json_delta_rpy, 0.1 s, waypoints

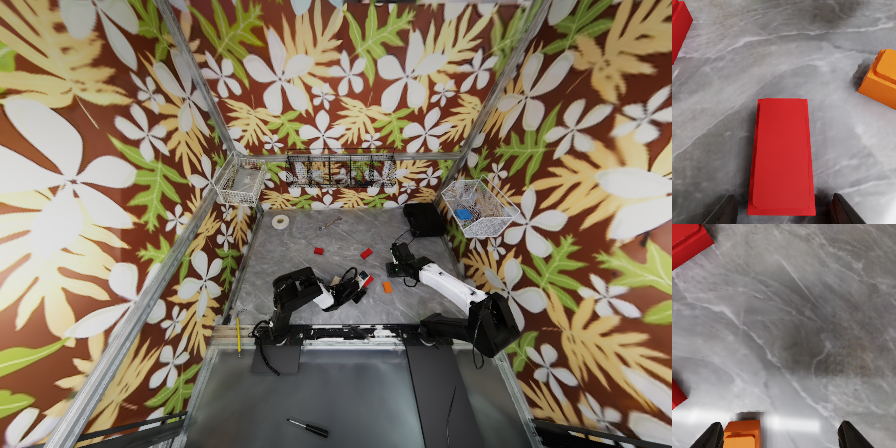R 262 -210 89, 41 2 -91, 8 -100 2, 64. L 216 -58 13, 53 -62 -58, -76 -65 0, 53. Camera -138 52 922, 64 2 -77, 0 -100 -2

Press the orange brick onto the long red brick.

{"right": {"position": {"x": -30.0, "y": 9.9, "z": -10.0}, "rotation": {"roll": -0.8, "pitch": 8.7, "yaw": -0.4}, "grip": 0.64}, "left": {"position": {"x": -2.0, "y": 2.0, "z": 12.0}, "rotation": {"roll": -7.3, "pitch": -5.9, "yaw": 0.4}, "grip": 0.58}}
